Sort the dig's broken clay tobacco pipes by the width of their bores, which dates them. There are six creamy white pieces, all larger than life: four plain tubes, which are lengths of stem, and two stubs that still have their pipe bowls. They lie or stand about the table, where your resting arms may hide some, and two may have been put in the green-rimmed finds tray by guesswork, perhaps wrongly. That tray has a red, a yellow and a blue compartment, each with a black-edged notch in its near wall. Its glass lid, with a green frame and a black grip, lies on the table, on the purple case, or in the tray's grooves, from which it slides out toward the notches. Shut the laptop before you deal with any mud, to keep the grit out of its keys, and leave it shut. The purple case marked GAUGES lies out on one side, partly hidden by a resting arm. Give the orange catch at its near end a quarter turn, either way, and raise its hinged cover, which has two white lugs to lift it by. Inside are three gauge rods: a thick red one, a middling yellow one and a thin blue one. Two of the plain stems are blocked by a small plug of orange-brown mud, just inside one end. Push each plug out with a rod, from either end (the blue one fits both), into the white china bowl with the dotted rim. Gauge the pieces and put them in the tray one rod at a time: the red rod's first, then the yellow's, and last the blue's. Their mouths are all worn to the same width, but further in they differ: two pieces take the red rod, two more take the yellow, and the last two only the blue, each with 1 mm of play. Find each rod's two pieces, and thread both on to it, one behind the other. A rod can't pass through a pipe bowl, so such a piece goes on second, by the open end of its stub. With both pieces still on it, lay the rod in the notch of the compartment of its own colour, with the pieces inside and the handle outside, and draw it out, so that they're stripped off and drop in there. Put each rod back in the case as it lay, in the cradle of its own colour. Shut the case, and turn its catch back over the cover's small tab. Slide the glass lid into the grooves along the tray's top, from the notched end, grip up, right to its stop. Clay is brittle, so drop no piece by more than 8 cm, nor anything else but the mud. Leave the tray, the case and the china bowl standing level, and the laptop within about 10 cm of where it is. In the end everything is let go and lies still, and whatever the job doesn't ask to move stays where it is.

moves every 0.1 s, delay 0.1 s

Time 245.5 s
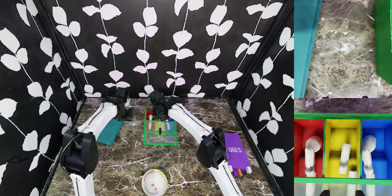C545 R518677383501586551600502495031 L469677375514593535599489490034

R502494492497501498500
R504513490494501496500
R502514492495501496500
R500506495
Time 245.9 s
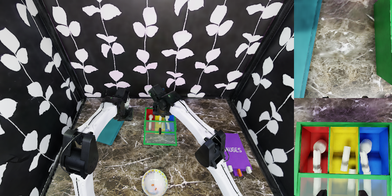C545 R519671382501586551600502495033 L469677375514593535599489490034

R498500497
R498498498
R498499499
hold
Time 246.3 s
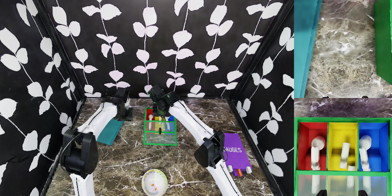C545 R518672381501587550600501495033 L469677375514593535599489490034

hold
R501501501
hold
hold
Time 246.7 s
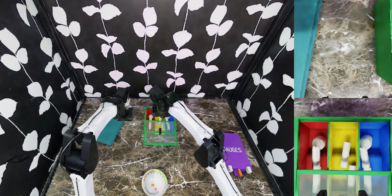C545 R518672381502587550600501495033 L469677375514593535599489490034

hold
hold
hold
hold
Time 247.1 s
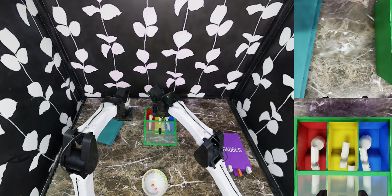C545 R518672381502587550600501494033 L469677375514593535599489490034

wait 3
R498503490502501502492
R496507479503502503492
R496509463503502503485
R491492461508502507490
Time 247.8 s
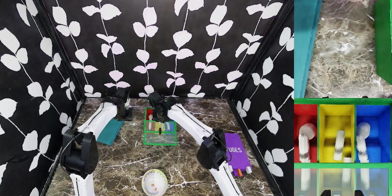C545 R520681375507589544600495494024 L469677375514593535599489490034

R489483462510502509487
R491485462510502509492
R493495468508502507488
R495506472506501506492
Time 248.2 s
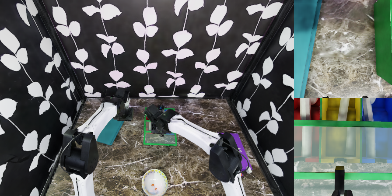C545 R517684359505589546600497495004 L469677375514593535599489490034

R496510486505501505500
R499511495505501505500
R500508503505501505500
R501509504504501504500
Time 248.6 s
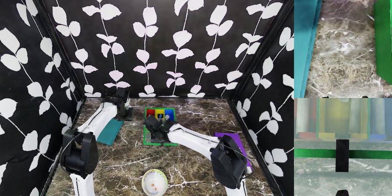C545 R516691352504588547600497495000 L469677375514593535599489490034

R501502504504501504500
R501497503503501503500
R502495503503501502500
R503495502
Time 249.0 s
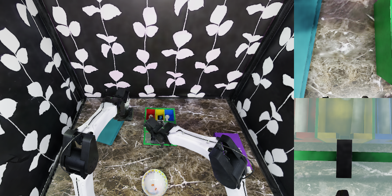C545 R516694353503588548600499495000 L469677375514593535599489490034

R503495501
R503495501
R503495500
R503494500
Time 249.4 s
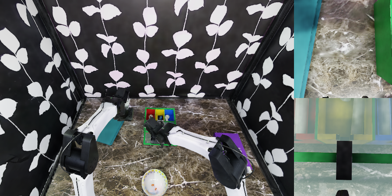C545 R516694353503587549600500495000 L469677375514593535599489490034

R502494500
R501495500
R500495500
R500497500
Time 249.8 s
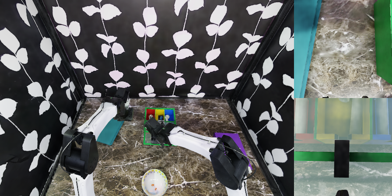C545 R516693353502587550600500495000 L469677375514593535599489490034

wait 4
R500501504
R500501509499499500500
R500501513
R500501516
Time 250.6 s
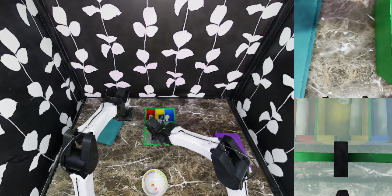C545 R517692354502586550600501494000 L469677375514593535599489490034

R498502519
R496507519498497499500
R496511521497497498500
R497514522496497498500
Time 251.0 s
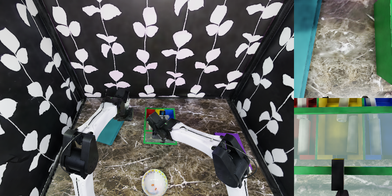C545 R517689359502585553600502493000 L469677375514593535599489490034

R498515523496497498500
R499517522495497498500
R499519521495497498500
R499520520494497498500
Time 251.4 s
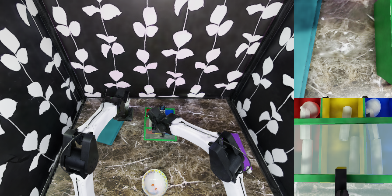C545 R517688367501584554600503493000 L469677375514593535599489490034

R499520519494497498500
R499520518494497497500
R499520518494497497500
R499520518494497498500
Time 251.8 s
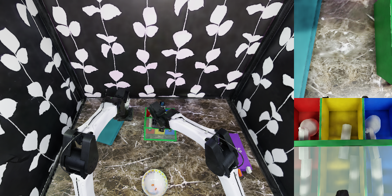C545 R518688375502584554600503493000 L469677375514593535599489490034

R498518517494497498500
R498516515495497499500
R497516512495496499500
R497517509495496499500
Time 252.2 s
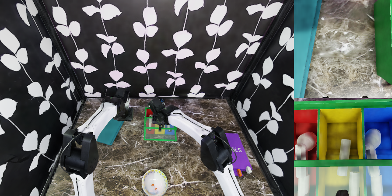C545 R518688381502584554600502492000 L469677375514593535599489490034

R497517509495497499500
R497517510495497499500
R497518507495497499500
R497518503495497499500
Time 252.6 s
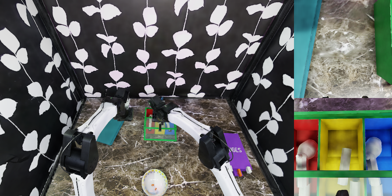C545 R518688385502584554600502493000 L469677375514593535599489490034

R497519499495497499500
R496518499495497499500
R496518499495497500500
R496518499496497500500
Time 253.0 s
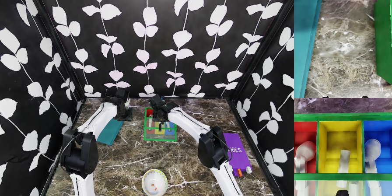C545 R519688385502585553600502493000 L469677375514593535599489490034

R497514492496498499500
R499505486497500499500
R501490482497500499514
R504478480497500498510
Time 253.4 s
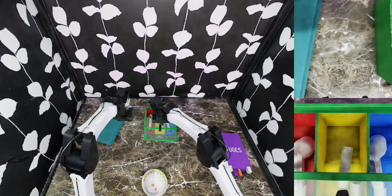C545 R519692384502587550600500494001 L469677375514593535599489490034

R501456484499500500521
R499439488501500501513
R496429496504500504518
R496437498505501504510
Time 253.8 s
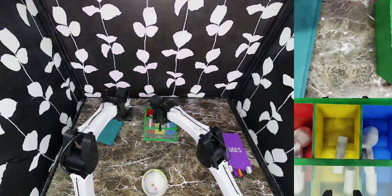C545 R519684381503588548600499495026 L469677375514593535599489490034

R500466494501501501505
R502492491497501498500
R502511490495501496500
R501515492495501497500
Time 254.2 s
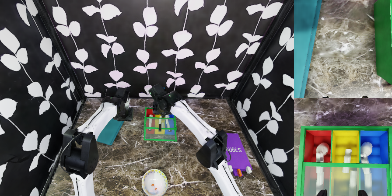C545 R518669383500585553600503495033 L469677375514593535599489490034

R500508494497501498500
R499504496
R498503497
R498501499
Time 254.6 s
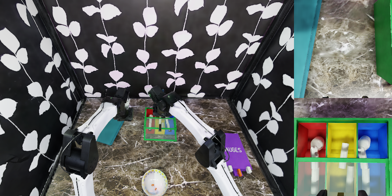C545 R519672381502587550600501495033 L469677375514593535599489490034

R499498500
R500496501
R501496502
R501496502
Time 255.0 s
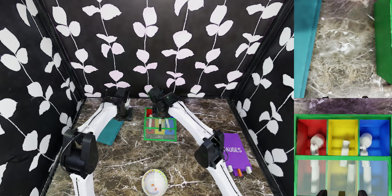C545 R518673380502587549600501494033 L469677375514593535599489490034

R501497502
R501497502
R501498501
R501498501
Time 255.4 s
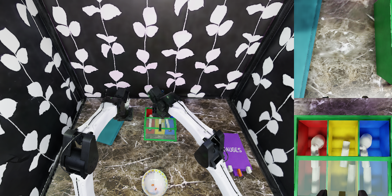C545 R518672381502587549600501494033 L469677375514593535599489490034

hold
hold
R499504492502500501493
R497508483503501503493
R496510469503501503486
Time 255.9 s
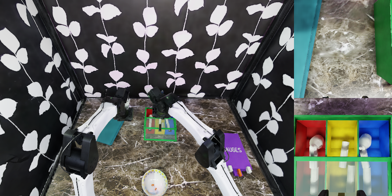C545 R519676379504588548600499494029 L469677375514593535599489490034

R489498467507501506490
R486493467509501508487
R488497467508501507492
R492505477506501506494
